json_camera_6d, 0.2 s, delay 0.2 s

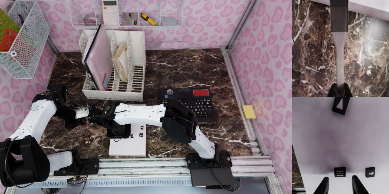R -114 182 833, 4 50 86, 100 -6 -1, 33. L -298 120 842, 30 43 85, 24 83 -50, 10. Camera 875, -2 -50 -87
{"right": {"position": [-0.114, 0.182, 0.833], "rotation": [-0.045, -0.863, 0.502, 0.998, -0.058, -0.010], "gripper": 0.033}, "left": {"position": [-0.298, 0.120, 0.842], "rotation": [0.923, -0.353, -0.152, 0.235, 0.833, -0.501], "gripper": 0.010}}

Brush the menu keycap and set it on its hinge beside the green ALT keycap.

{"right": {"position": [-0.113, 0.190, 0.848], "rotation": [-0.047, -0.864, 0.502, 0.998, -0.057, -0.005], "gripper": 0.034}, "left": {"position": [-0.298, 0.120, 0.842], "rotation": [0.923, -0.353, -0.153, 0.235, 0.832, -0.502], "gripper": 0.000}}
